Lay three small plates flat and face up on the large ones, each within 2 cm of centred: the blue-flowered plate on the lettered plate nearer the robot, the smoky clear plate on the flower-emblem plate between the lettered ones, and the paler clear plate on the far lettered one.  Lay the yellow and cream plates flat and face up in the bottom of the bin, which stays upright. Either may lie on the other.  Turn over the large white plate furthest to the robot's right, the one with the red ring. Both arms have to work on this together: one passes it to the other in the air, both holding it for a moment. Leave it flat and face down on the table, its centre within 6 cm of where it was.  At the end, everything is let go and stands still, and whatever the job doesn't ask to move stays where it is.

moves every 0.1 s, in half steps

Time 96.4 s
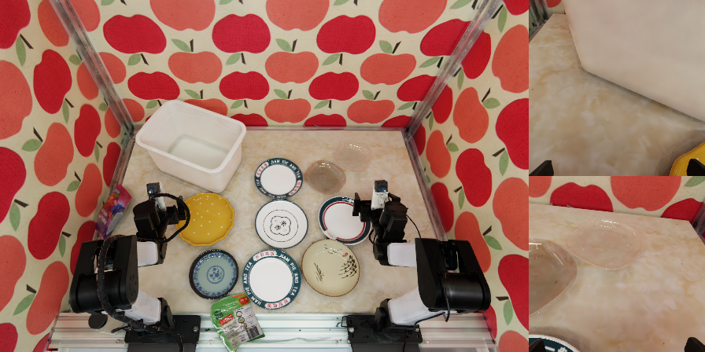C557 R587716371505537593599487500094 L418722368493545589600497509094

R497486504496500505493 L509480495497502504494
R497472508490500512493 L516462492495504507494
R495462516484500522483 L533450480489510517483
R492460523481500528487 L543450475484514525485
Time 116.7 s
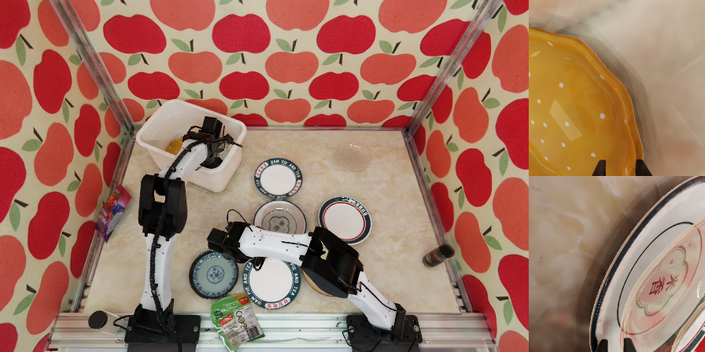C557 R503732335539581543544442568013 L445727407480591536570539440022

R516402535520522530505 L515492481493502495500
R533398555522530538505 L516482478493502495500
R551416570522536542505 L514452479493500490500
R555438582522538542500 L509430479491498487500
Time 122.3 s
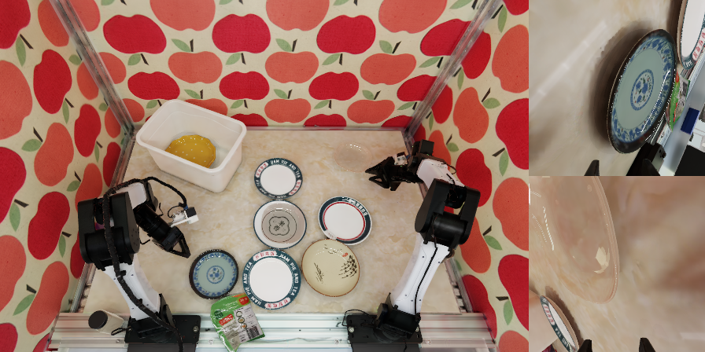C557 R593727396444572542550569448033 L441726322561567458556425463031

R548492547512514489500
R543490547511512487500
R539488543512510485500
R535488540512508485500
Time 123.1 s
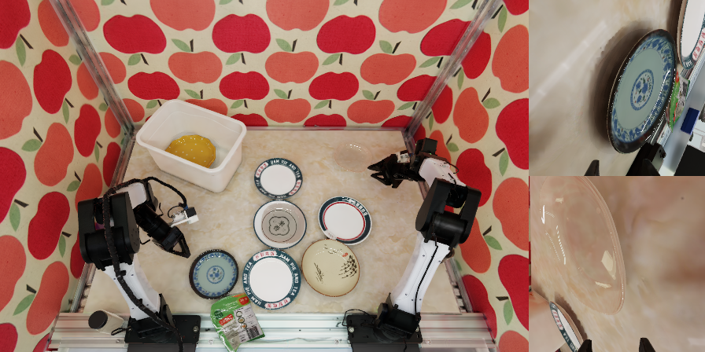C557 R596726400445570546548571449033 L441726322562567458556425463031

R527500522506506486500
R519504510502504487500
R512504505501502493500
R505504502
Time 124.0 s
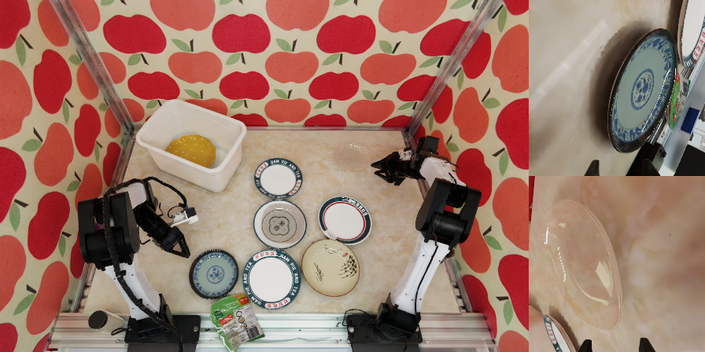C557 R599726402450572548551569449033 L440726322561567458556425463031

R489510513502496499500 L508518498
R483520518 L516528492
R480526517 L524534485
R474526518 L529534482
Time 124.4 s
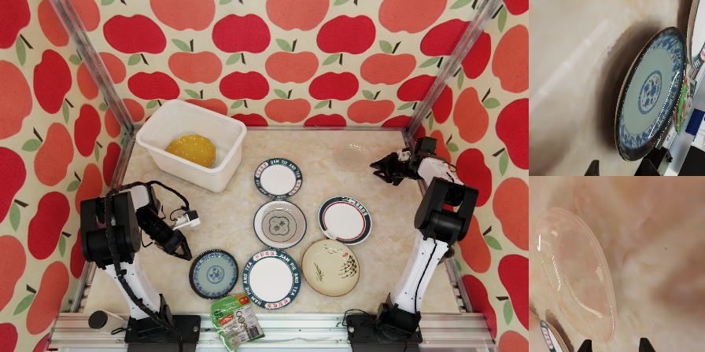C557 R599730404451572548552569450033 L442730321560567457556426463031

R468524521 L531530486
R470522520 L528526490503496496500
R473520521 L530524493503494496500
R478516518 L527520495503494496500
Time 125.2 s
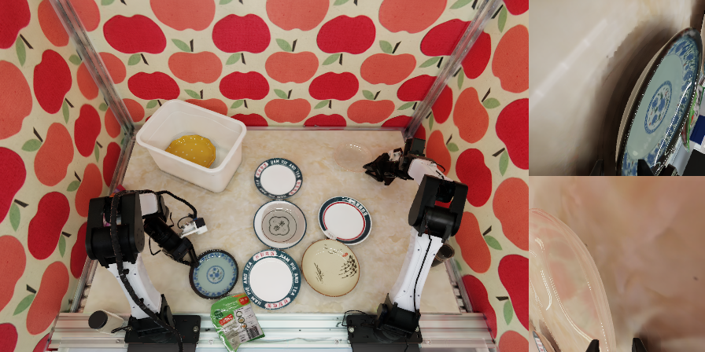C557 R595736408450572548552569450021 L446735318561567457556426464022

R489506501500498500488 L507512505504498498489
R491502500500498500482 L508508503501498497480
R490498498500498500488 L507502501501498497486
R490480498 L506484499
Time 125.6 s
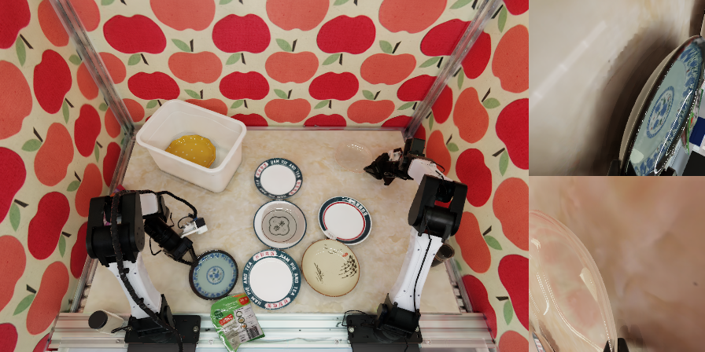C557 R595736408450572549552570450004 L447735318562566458556425465005

R491462500503498501500 L506468499501498497500
R476440497503494501500 L517444502500502496500
R462422493503492501497 L530420505500504496496
R440408489504486500497 L553410506500510496496
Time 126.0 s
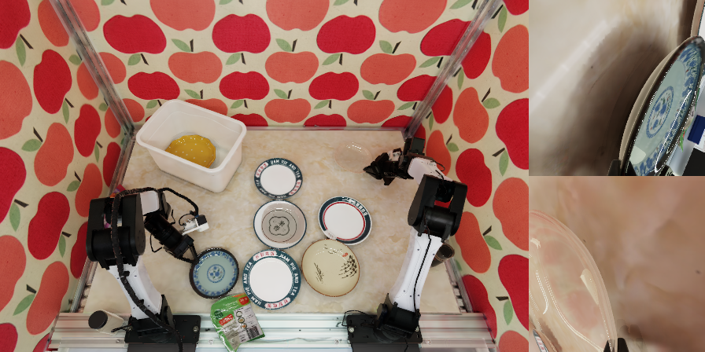C557 R593735407449573546552568449004 L448731319560568457555427461004

R420398486508482498497 L571408501498512496496
R416398486510480497497 L577416496495510496496
R411410481508480498497 L585428494494508497496
R411428472504480498497 L588436494495508496496
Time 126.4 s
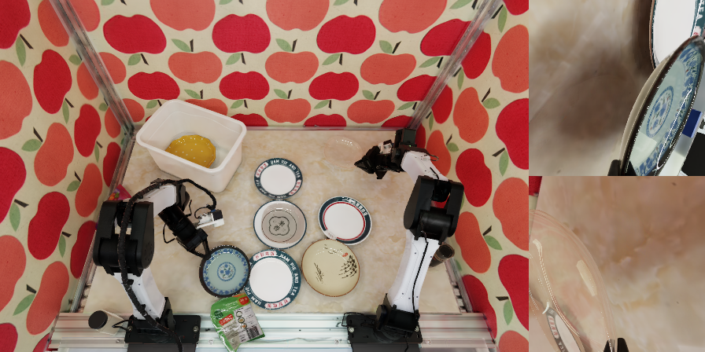C557 R583725407447572544556569454004 L457724320554570452552428454004

R410440466501478497497 L596440497496508497496
R434454469501484497497 L569448498
R433456468502484499497 L570454499498502496496
R430456467504482498497 L576460498498504496496
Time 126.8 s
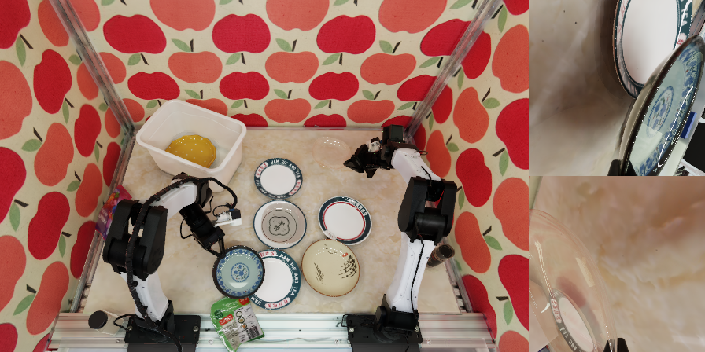C557 R571722404444573538560568459004 L470720320547571448549430448004

R417454463503480496497 L593462501503510496496
R430456469504482498497 L573468497500506496496
R426456467504482498497 L570484499498504496496
R425460465504482498497 L572498503497506499496
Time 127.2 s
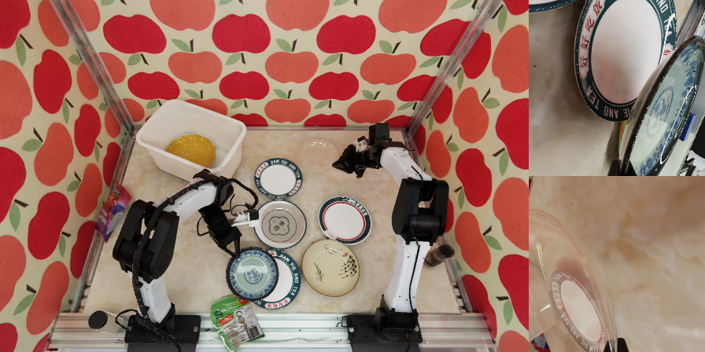C557 R560720402441574533564567463004 L481718319541573446545432442004

R417460463504480498497 L588502508502510499496
R406462459504476498497 L584512505504512498496
R399464458504476498497 L566520506503508496496
R407466461504478498497 L551528507501504497496
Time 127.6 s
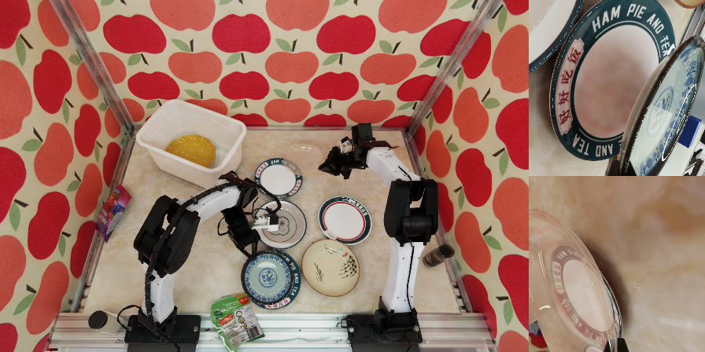C557 R548720398439575527568566469004 L492721318535574443540433438004

R412474463504478498497 L534532509
R413480464504480498497 L523532510
R420484468504480498497 L518530509504498495496
R429502472502482499497 L512530505
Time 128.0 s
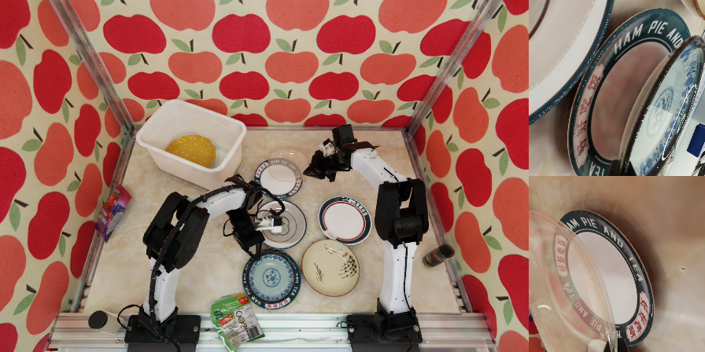C557 R534720393438576520572565477004 L494727320534575443541434437004

R443516478502486499497 L507530501
R461524487502490499497 L505526497
R476534492502494499497 L505514497
R487538493 L505506497
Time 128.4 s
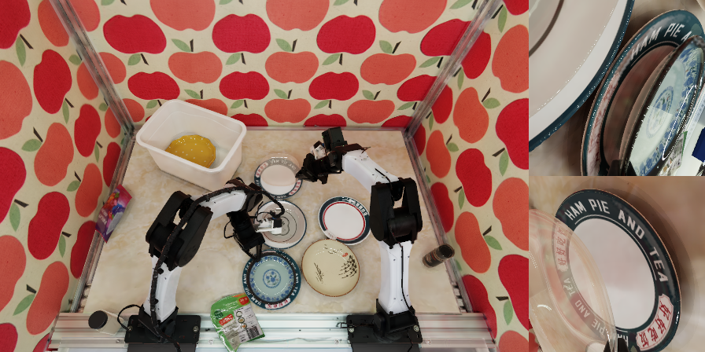C557 R528723392438576517574565481004 L495731320535575444541434437004

R491538491 L506506499
R492536489 L506506499
R491526491 L506506499
R491520491 L506506499
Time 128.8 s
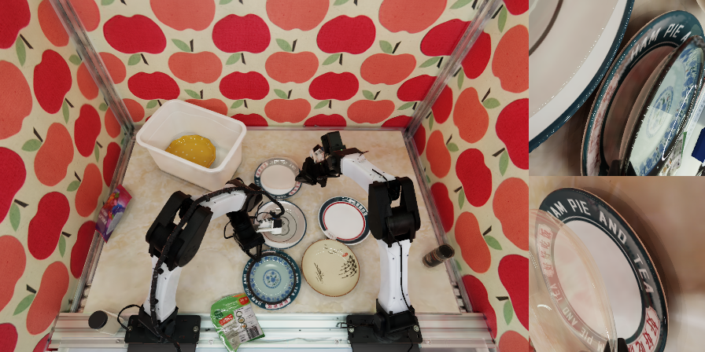C557 R528728392438577517574564481004 L495731320535574443541433438004

R491520491 L504506500
R492524489 L503504501
R491528487 L503504501
R491524487
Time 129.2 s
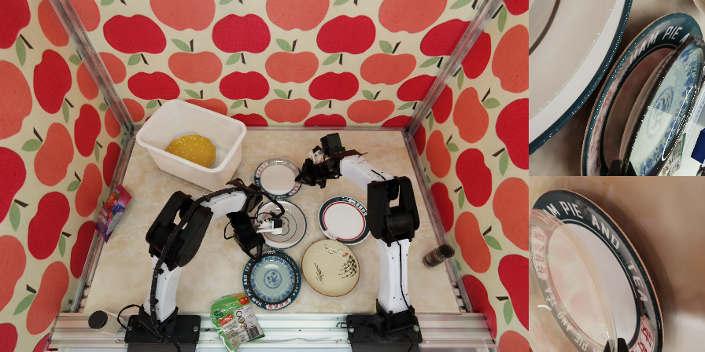C557 R528730392438576517574565481004 L495731320536574443540433438004

R491516487
R492510489
R492506489 L499502503
R491508487 L499502503
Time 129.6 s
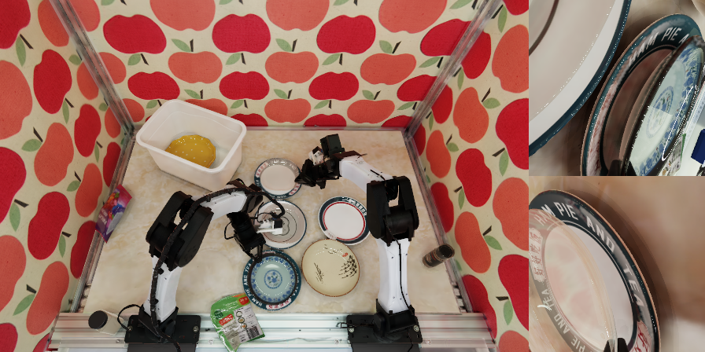C557 R528731392438576517574565481004 L496732320536574443540433438004

R491508487
R491506487
R494500492
R495496496
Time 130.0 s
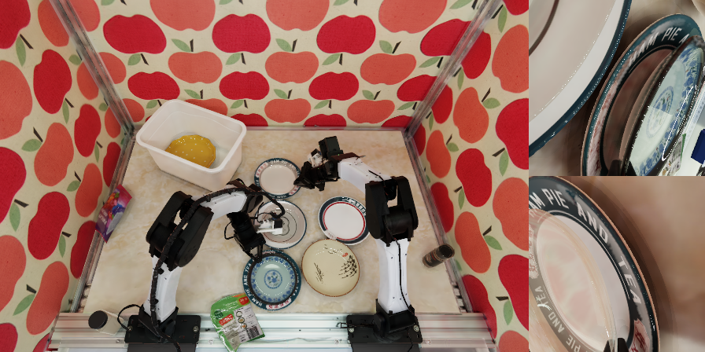C557 R527733390438577516574564481004 L496732320536574443540433438004

R498494501
R498494501
R498494501
R500494500
R500494500
R500494500
R500494500
R498494501
R500494500
R500494500
R500496500
R500496500
R500496500
R500496500
R500496500
R501496502
hold
R498494501498500501514 L500498500500500500514
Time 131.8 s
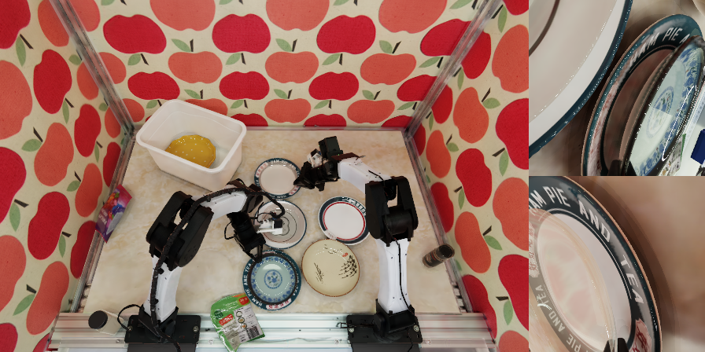C557 R526733390437576516574565482005 L495732320536574444540433437006

R496492502498500501505 L501496497500500500506
R503484501499500498507 L498486501500500500509
R509478500 L494470501
R518466500 L489458508495498498500
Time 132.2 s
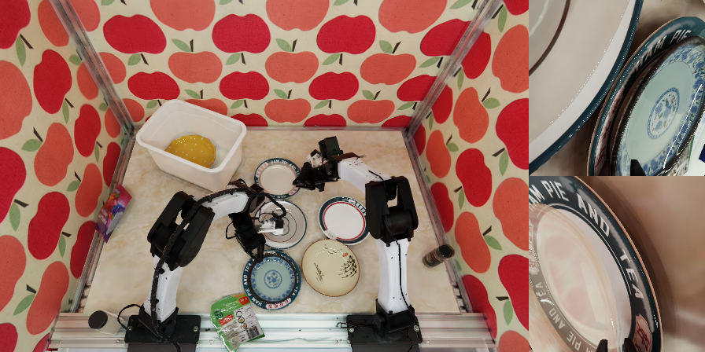C557 R526732389437576514574564481013 L496733321534577446540436434015

R523456501 L484448513495498498500
R539442493503500501500 L487430509501502497500
R556434486 L490416498505508497500
R575444474500498504509 L502418483512514496506
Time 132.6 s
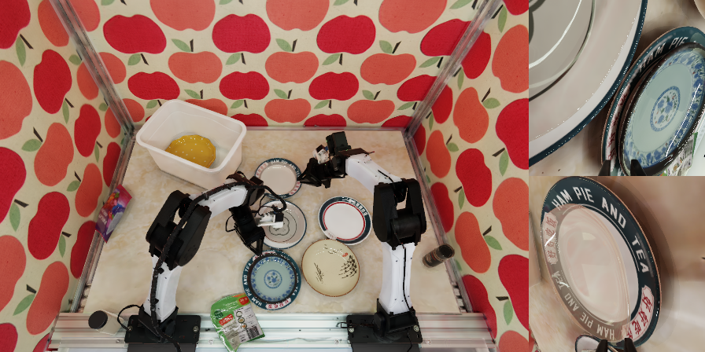C557 R532723389436575517573566484015 L495729326532580449539440430017

R582462459497496504509 L510420477518518495506
R577486448493494504500 L517428468520520494500
R576502442491492505505 L521440466520520494500
R573504441492490506505 L520450469521518493500
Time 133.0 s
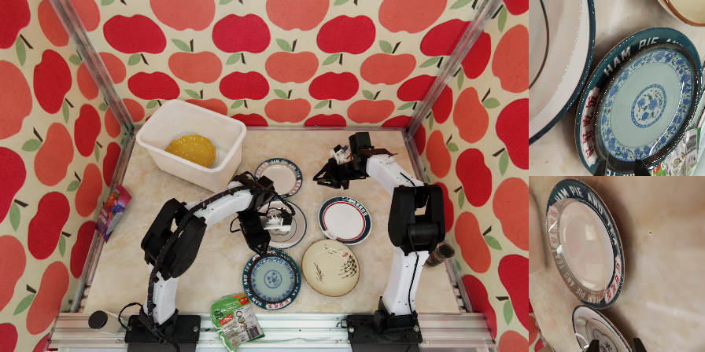C557 R543719385434573517572568484024 L498724323527585456532449420021

R574502443495490507500 L522456473523516492500
R574502443496490509506 L524460472524516494507
R572502439497488511506 L522466468522516495507
R569504439497488511500 L521470466522516495500
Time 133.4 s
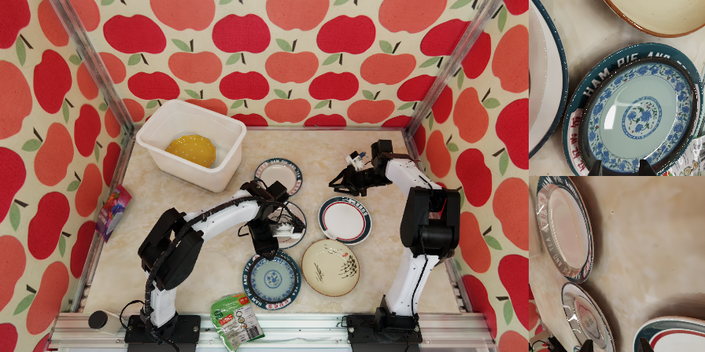C557 R558719377430570515569571486032 L504721320523592468520463409027

R568508437497488511500 L520474465522516495500
R567510435497488511500 L521474466522514495500
R565508434498488513500 L523474470524514494500
R566510431496488514500 L523476470524514494506
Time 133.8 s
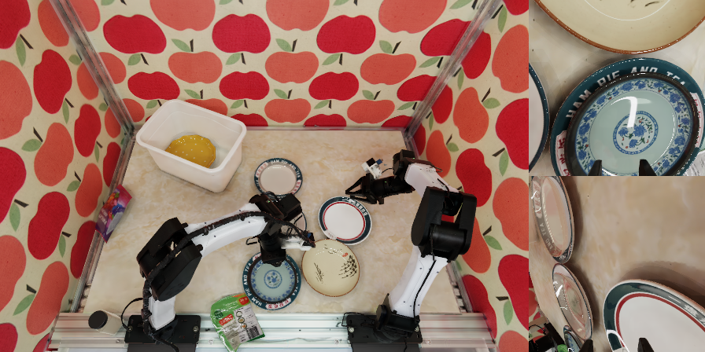C557 R571720371427567515566574490032 L510721316520596479509476403028

R565514430494488514500 L523476470524514494506
R560520430492488515500 L523476470524514494500
R559528428489488517500 L523478470526514493500
R558534426487488518500 L524478472526516493500
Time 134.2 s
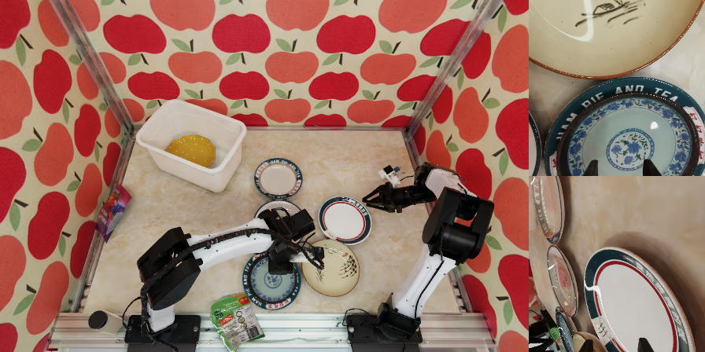C557 R584721364424564515564577495032 L515721311518598491499491400032

R556530430487488518500 L522478473524514494500
R558522433489490517500 L530478471528518494500
R558520435491488516500 L534480466535520493500
R535516446490488515500 L539482462537524494500
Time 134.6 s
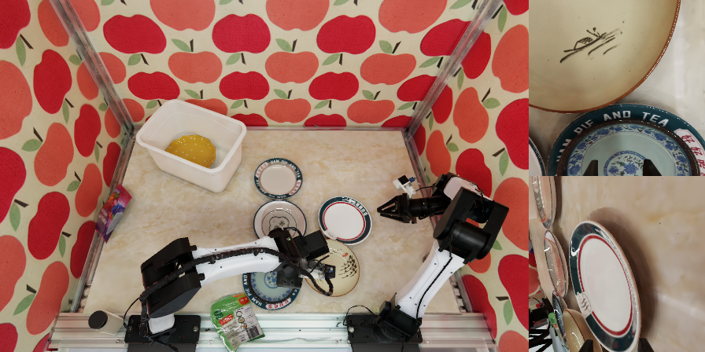C557 R594724358421559515560580497032 L520722307518598503488505401032

R511512456486488512500 L541484462539524493500
R491508466484490508500 L542484469541524492500
R486506473484492508500 L539488475539522493500
R488508477481494508500 L524492485528516497500
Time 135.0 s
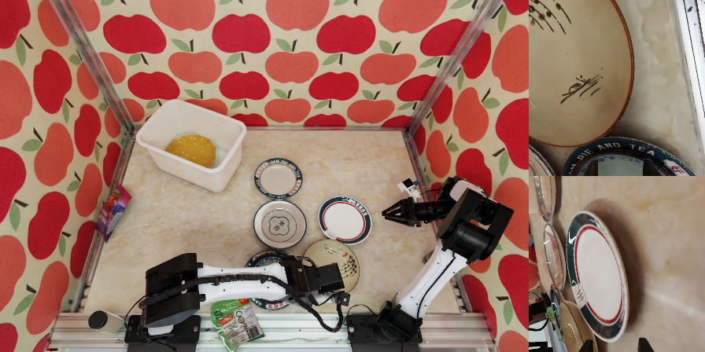C557 R597724355420558515558581499032 L530720298524594522473529408032

R488508477481494508500 L518498491524514499500
R489506479483496507500 L513504491522514499500
R491504482487496505500 L515502490521514500500
R494500489491498505500 L512502485519514501500
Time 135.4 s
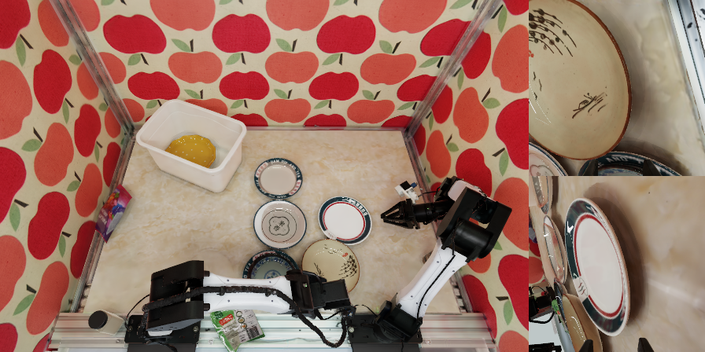C557 R596725353418557510557582496032 L534721297527591532468540414033

R497500495495500503500 L510502488514512501500
L507498492512510501500
L508498494512510501500
L507498492510510502500
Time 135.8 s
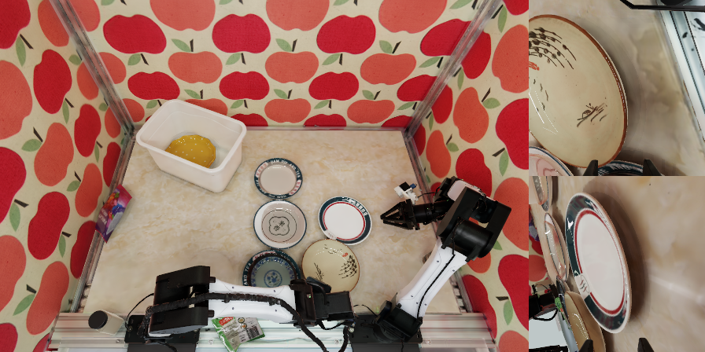C557 R596725352417556508556583494032 L536722295529588538463547420033

L508498489510510502500
L503496494507508501500
L501492497
L498492501
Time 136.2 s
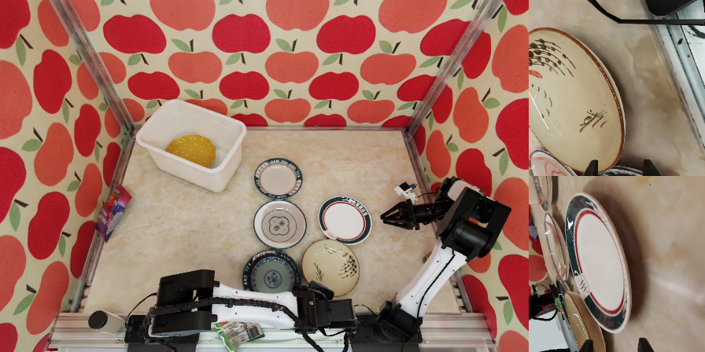C557 R596725352417556508556583494032 L538722293530586541460551424033

L496494500
L495494498
L495496498
L495496498
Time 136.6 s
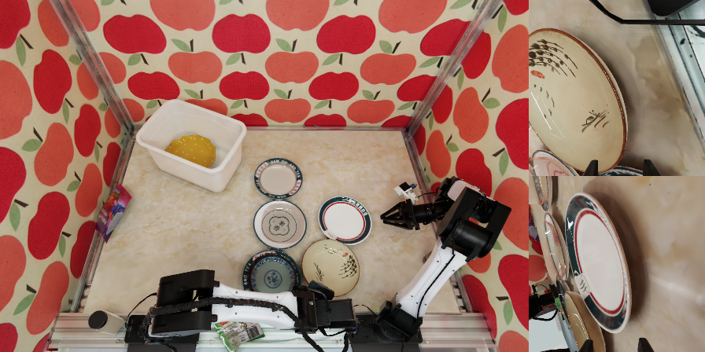C557 R596725352417556508556583494032 L538722294530586542460551424033

L495496498
L495496498
L494496497
L495496496
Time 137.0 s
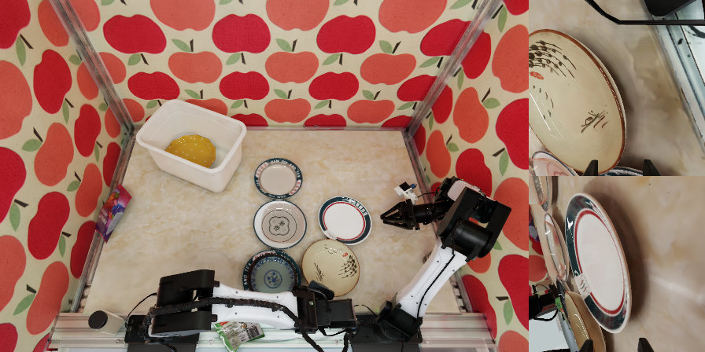C557 R596725352417556508555583494032 L538722293530586541459551424033

L495496496
L496494497
L497494499
L500492500
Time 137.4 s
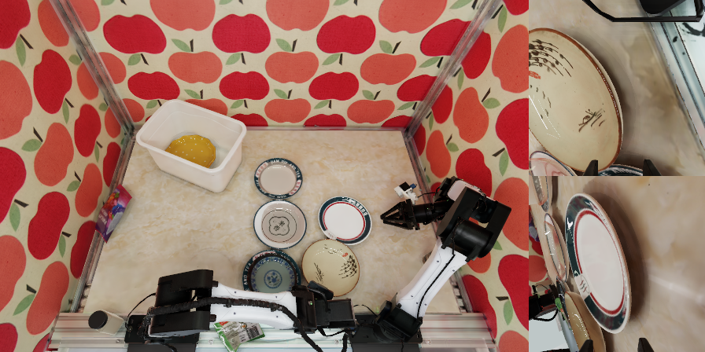C557 R596725352417556508556583494032 L537722293530586540459550424033

L501496502
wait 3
L504508507
L506514515499498498500
L509524520
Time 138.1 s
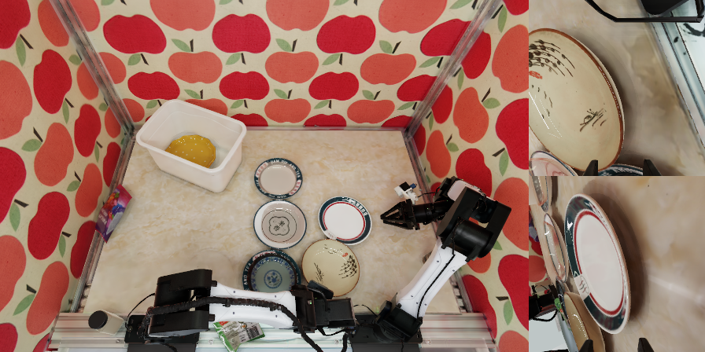C557 R596726352418556508556583494032 L537722294530586540459550424033

L512536523
R492508502 L516542521
R485518506 L518552517
R476530506 L518560517
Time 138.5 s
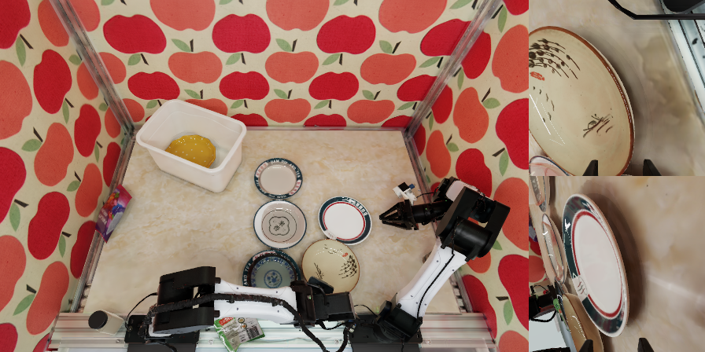C557 R595727352418556508556583494032 L539724296532586540461551423033

R470536507 L517562518
R470534507 L514554518
R471530509 L512548514
R473526510 L509540509499500503491
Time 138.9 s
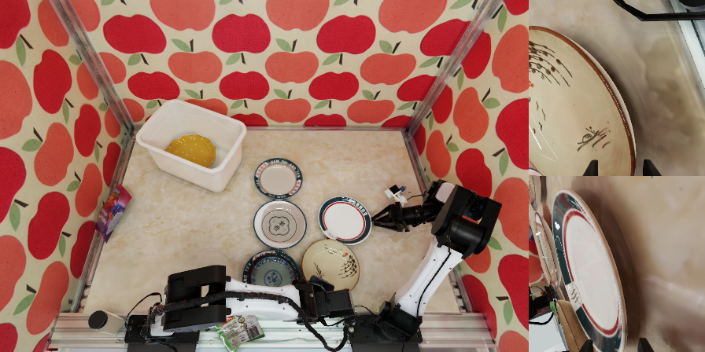C557 R590731352418556507556583494032 L540729298531586540460550423033

R473524510 L506536503499500503491
R478520509 L503532501499500503486
R482516509 L501530502499500503491
R491512509503504501492 L499528503500500504480
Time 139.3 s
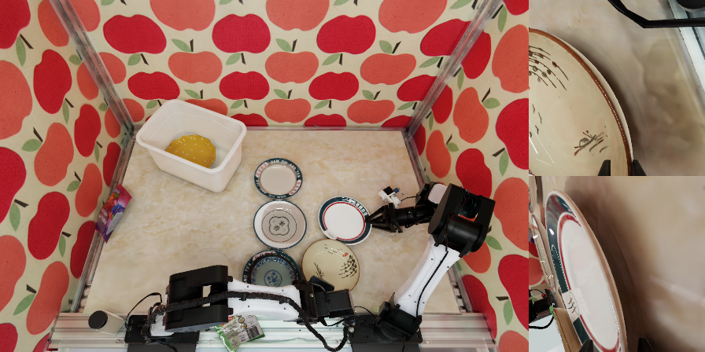C557 R586734353417556507555583493032 L541730298532586540460550423016

R498512505504502500492 L501524502502500504484
R500510504504500498485 L511494508505498497500
R501508502502500499489 L522464511507498492500
R500508500500500500495 L528448515510496488500
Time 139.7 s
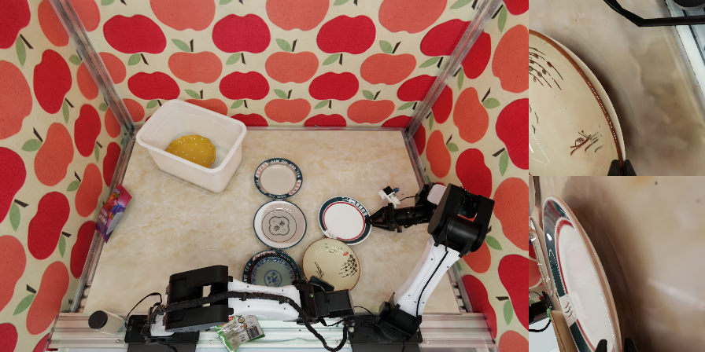C557 R586735354418556509556583494014 L540730298531586539460550423005

R500504500500500500486 L518424522510494488496
R502500499498500501486 L514400531510492485496
R500478500499502503500 L496372552512484485496
R500458500 L486352575515476481496
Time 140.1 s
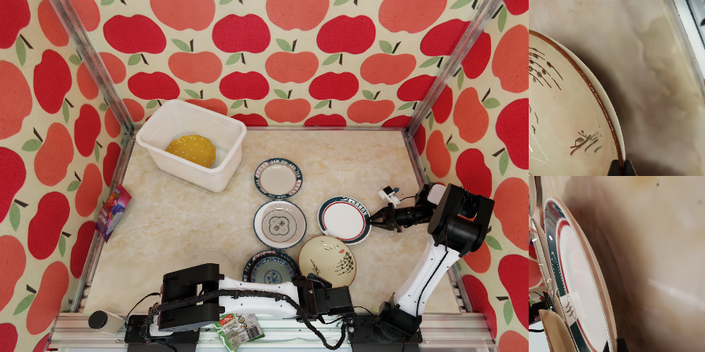C557 R586735354417556509555583494005 L536724300527588540459548422005

R502458499 L495374568517478480496
R503438501 L479386581518474483496
R503418501 L462396590520470487496
R503408501 L452400593519468490496
